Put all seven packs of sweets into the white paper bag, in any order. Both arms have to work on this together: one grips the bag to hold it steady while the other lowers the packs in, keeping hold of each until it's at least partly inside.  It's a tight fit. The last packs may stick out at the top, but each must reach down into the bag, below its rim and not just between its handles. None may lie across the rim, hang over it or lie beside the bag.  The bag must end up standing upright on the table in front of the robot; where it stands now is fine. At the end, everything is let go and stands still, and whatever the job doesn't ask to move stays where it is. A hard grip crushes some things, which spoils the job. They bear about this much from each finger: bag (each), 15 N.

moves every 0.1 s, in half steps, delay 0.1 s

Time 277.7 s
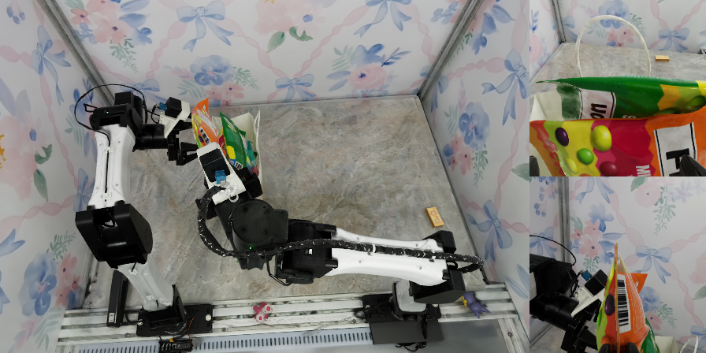C561 R472614328458497591590492542011 L459660370595525519520498402083

R516472495499498512500
R514476495500498508500
R512484495
R510486497
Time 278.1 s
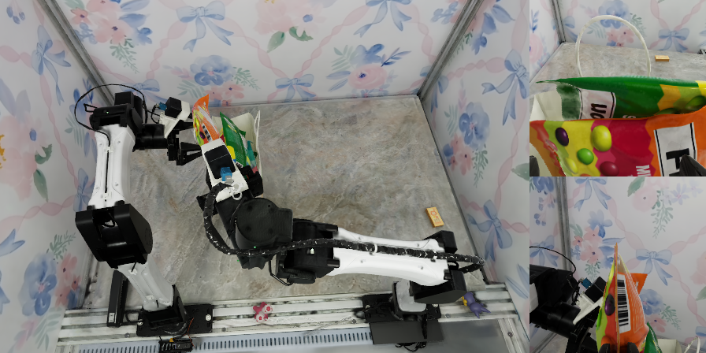C561 R473612328458495591591496542011 L459660370595525519520498402083

R510490499
R506494500
hold
R496506500
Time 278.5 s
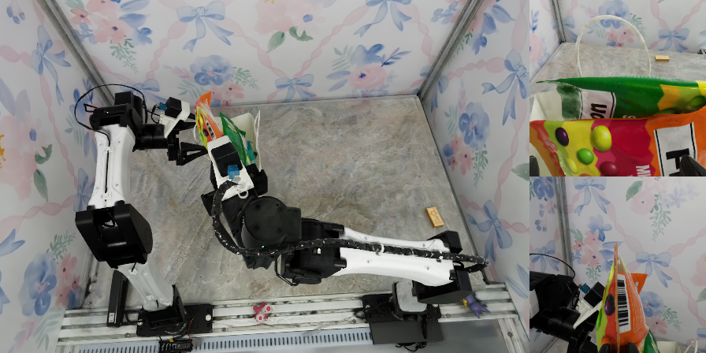C561 R475610327458494591591499542011 L459660370595525519520498402083

R494508500
R494508500
R494508500
R494508500
R494508500
R496506500
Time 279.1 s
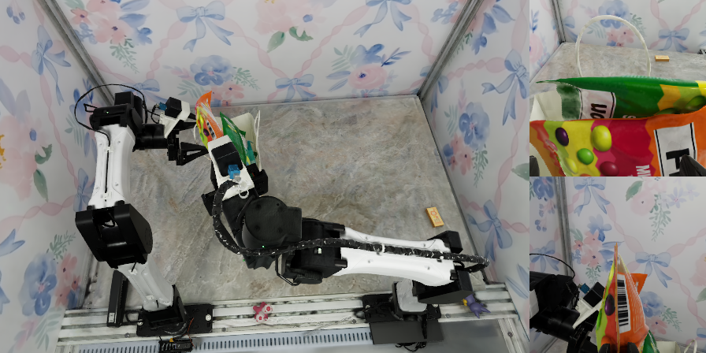C561 R475610327458494591591498542011 L459660370595525519520498402083

R496506500
R496506500
R496506500
R496504500
R488510531505508510500
R480514563509518521500
R469520586512524531500
